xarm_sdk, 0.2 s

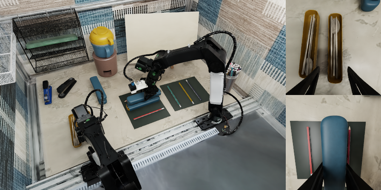R 257 -11 66, 4 33 -94, 100 -1 4, 45. L 165 316 44, 48 0 -88, -2 -100 -1, 67. Camera -382 294 851, 61 -28 -74, -42 -91 0
right.set_servo_cartesian([257.5, -10.8, 65.6, 177.6, -19.1, 90.5])
right.set_gripper_position(408)
left.set_servo_cartesian([164.6, 315.5, 43.9, -179.4, -28.7, -1.4])
left.set_gripper_position(611)

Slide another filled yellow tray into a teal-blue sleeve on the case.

right.set_servo_cartesian([255.3, -11.6, 50.1, 179.6, -17.3, 89.8])
right.set_gripper_position(0)
left.set_servo_cartesian([164.6, 315.5, 43.9, -179.4, -28.6, -1.4])
left.set_gripper_position(617)
